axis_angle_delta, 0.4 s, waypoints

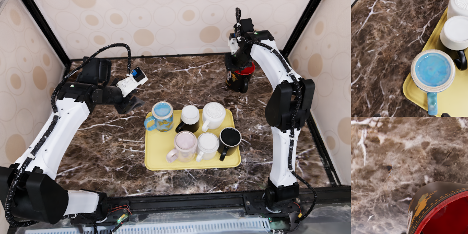R 527 -227 140, 39 7 -92, 9 -100 -4, 8. L 333 152 228, 42 -57 -71, -87 -48 -13, 49. Camera -111 33 837, 51 -1 -86, -5 -100 -2

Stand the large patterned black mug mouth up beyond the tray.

right position: 0.9 -0.5 -1.9; rotation: -0.25 -0.94 -0.22 3.8; gripper: 0.0
left position: -1.7 0.7 -2.2; rotation: 0.66 0.70 -0.27 6.2; gripper: 5.0
